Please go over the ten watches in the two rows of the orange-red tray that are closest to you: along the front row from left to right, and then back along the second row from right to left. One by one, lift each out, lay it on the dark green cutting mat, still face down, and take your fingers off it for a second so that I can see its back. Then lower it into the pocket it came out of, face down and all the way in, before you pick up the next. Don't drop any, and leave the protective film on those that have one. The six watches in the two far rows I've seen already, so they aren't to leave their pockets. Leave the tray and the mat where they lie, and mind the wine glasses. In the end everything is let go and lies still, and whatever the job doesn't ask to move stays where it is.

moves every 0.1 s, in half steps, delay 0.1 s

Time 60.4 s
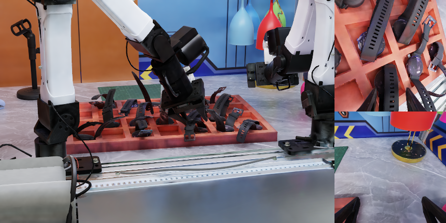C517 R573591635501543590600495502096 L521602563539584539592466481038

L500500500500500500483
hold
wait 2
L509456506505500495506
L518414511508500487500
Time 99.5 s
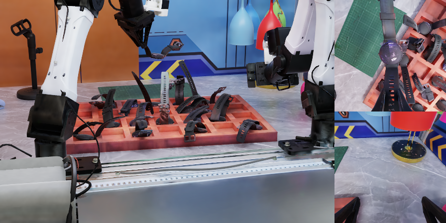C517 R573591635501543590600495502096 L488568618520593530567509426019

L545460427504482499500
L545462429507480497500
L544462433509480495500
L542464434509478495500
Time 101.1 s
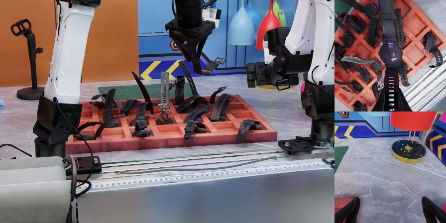C517 R573591635501543590600495502096 L520569570509595530581510443019

L540536470511484494500
L537542474511486494500
L539550476509486495500
L536556478509486497500
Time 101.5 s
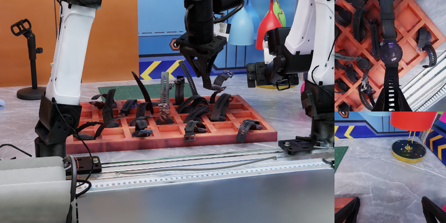C517 R573591635501543590600495502096 L526577562508595531583511445019

L535552484509486497500
L528544489509486495500
L523534494509488495500
L518528499509490495500
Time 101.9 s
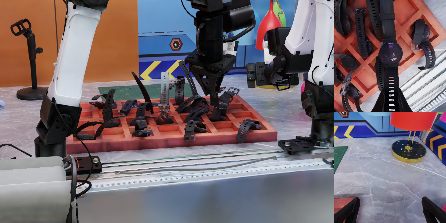C517 R573591635501543590600495502096 L530586557506595531585511448019

L516524501509492495500
L512522500509494497500
L510518502509494497500
L507516505509496497500
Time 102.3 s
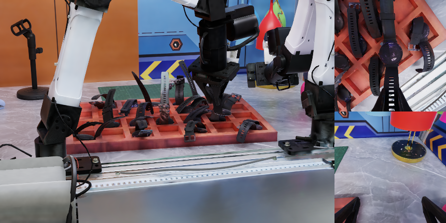C517 R573591635501543590600495502096 L532590555507595531586510450019

L505518507508496499500
L503518509508496499500
L505518509508496499500
L503512509508498499500
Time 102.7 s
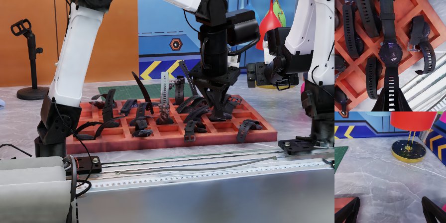C517 R573591635501543590600495502096 L532592555507595532587510451019

L503506509508498499500
L503502509508498499500
L503502509508498501500
L501502508508498501500
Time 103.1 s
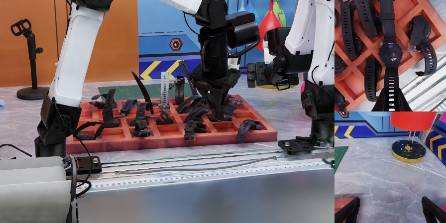C517 R573591635501543590600495502096 L532593555507594532587510451019

L501502506508498501500
L501500506506498501500
L499500504
L497500504
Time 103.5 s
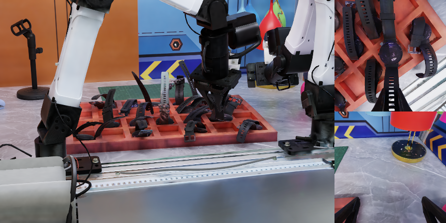C517 R573591635501543590600495502096 L533593555507594534587511452019

hold
hold
hold
hold
